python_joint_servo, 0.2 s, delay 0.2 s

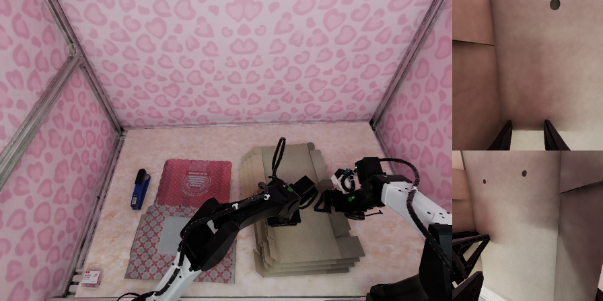R joints -3 85 53 -46 -27 4, 288 -239 83, 20 45 -87, -2 -89 -46, 89. L joints -57 132 107 -54 -7 -56, 289 -90 26, 19 -8 -98, 1 -100 8, 32. Camera -100 65 897, 63 2 -78, -3 -100 -5
right.servo_j([-0.046, 1.491, 0.926, -0.802, -0.479, 0.065])
right.gripper.move(0.089)
left.servo_j([-0.990, 2.304, 1.860, -0.940, -0.118, -0.974])
left.gripper.move(0.032)

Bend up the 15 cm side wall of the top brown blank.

right.servo_j([-0.082, 1.465, 0.955, -0.863, -0.517, 0.026])
left.servo_j([-0.992, 2.325, 1.868, -0.942, -0.118, -0.976])
left.gripper.move(0.031)
